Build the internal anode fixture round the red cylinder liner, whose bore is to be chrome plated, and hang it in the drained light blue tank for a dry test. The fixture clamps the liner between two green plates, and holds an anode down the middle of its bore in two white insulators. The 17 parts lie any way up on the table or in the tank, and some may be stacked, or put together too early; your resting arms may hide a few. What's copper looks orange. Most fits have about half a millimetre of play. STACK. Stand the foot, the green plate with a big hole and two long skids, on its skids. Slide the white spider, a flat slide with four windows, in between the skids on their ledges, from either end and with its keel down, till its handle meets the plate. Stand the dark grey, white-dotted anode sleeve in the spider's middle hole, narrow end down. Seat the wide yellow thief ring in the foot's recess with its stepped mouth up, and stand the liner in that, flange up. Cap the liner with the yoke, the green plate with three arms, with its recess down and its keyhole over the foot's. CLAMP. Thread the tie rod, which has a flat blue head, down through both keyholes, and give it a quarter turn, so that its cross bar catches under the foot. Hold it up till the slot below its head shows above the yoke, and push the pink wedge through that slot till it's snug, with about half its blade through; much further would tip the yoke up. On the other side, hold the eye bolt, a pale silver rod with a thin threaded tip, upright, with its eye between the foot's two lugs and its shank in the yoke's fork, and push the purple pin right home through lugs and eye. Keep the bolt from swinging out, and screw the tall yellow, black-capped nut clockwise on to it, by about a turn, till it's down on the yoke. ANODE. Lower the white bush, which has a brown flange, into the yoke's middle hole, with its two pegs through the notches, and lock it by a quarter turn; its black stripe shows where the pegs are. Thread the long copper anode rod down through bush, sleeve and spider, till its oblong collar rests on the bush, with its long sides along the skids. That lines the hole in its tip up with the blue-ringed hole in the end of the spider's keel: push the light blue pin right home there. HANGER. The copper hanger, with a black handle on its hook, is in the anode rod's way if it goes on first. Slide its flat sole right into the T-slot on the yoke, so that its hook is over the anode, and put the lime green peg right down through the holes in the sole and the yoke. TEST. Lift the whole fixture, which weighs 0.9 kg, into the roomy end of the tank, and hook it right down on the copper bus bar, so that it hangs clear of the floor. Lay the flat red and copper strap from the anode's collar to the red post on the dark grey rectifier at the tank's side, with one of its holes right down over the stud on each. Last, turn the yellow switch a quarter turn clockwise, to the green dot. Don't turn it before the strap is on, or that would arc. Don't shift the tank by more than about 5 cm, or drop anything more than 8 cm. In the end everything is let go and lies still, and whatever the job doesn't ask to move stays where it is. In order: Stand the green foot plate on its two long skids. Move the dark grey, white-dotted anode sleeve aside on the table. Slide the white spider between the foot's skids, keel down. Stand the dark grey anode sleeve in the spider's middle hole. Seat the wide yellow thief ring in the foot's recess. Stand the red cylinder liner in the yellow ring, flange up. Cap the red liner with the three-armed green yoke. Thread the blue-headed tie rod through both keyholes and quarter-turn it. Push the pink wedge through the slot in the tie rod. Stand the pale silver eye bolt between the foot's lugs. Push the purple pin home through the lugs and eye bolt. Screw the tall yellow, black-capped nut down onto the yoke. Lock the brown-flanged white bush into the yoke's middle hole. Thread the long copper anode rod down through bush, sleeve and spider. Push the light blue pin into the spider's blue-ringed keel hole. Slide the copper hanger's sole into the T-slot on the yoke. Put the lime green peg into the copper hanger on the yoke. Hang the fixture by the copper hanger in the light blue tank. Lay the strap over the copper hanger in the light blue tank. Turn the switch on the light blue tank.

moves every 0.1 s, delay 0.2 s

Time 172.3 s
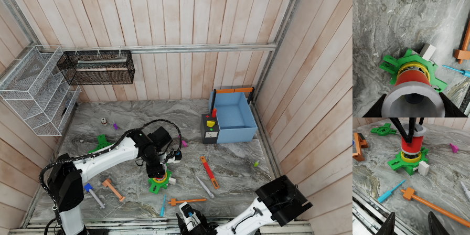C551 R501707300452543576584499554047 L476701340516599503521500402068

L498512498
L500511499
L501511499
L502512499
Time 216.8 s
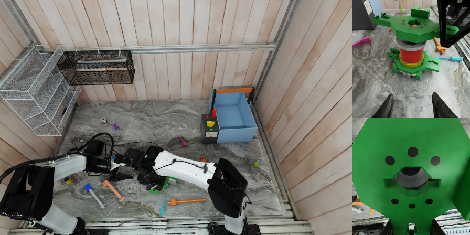C551 R472698323492599507595510469040 L448704339590543501501500400051

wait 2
R498503500501500501490
R498507501
R499509501
R500511500
R500510501
R499508501
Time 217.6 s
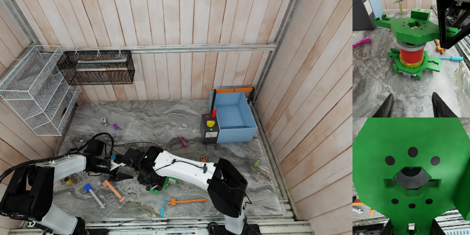C551 R471699323492599507595510469040 L448704339590543501501500400051

R498507502
R498507502
R498508503
R497508503
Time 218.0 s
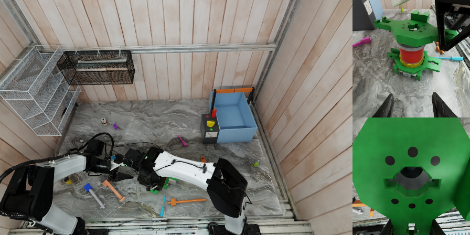C551 R471699323491599507594511469040 L448704339590543501501500400051

R497507503500500498490
R496505503499500497490
R496504503498500496490
R497502502496499495490
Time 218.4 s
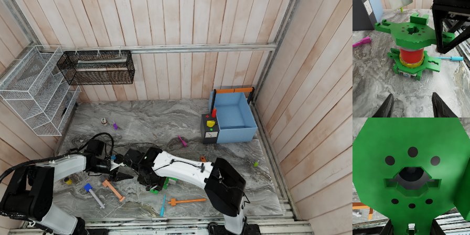C551 R471701324492599507594509469040 L448704339590543501501500400051

R500502500495499494490
R501502498494499494490
R501501498495499496490
R500501498497499498490
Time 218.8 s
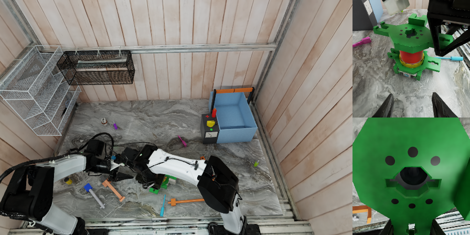C551 R470702324498600503595503468040 L448704339590543501501500400051

R500501498
R500501498
R500501498
R500501498
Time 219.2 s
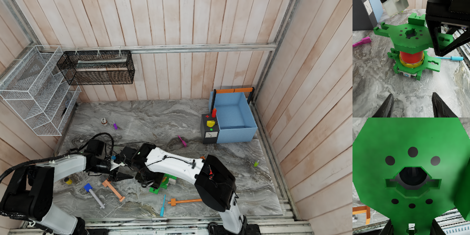C551 R470702324500600501595500468040 L448704339590543501501500400051

hold
hold
hold
hold
hold
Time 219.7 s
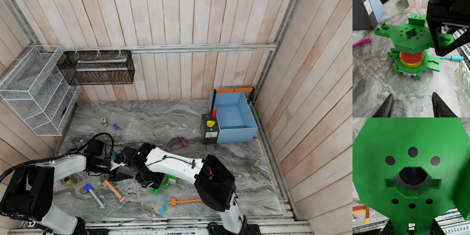C551 R470702324500600501595500468040 L448704339590543501501500400051

hold
R500500499500500500521
R500500499500500500521
R500500500500500500519
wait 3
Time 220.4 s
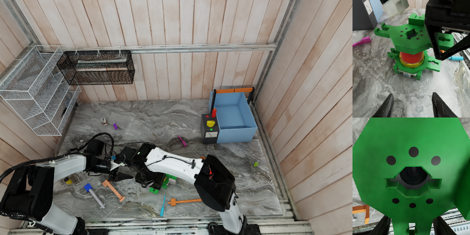C551 R470702324500600501595500469059 L448704339590543501501500400051

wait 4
R500496499 L500488501
R500490499 L500476502
R500486499 L496467504494496503500
R501483499 L492462506489493505500
R502484498 L482476506476484510500
R504484497 L473491505464477514500
